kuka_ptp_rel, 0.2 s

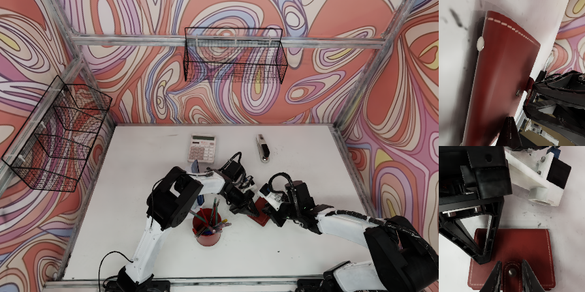R joints 23 82 27 2 -18 -22, 271 -132 43, 42 51 -75, 78 -63 0, 20. L joints -40 131 82 -23 58 -33, 256 -96 28, -41 -76 -51, -6 -53 84, 0. Camera -115 59 891, 63 -2 -77, -1 -100 1

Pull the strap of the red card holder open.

R: PTP_REL {A1 -0.85, A2 -0.48, A3 -1.44, A4 1.05, A5 -0.73, A6 -0.56}
R: GRIP(17.5)
L: PTP_REL {A1 -0.02, A2 -0.02, A3 0.17, A4 -0.22, A5 -0.20, A6 0.26}
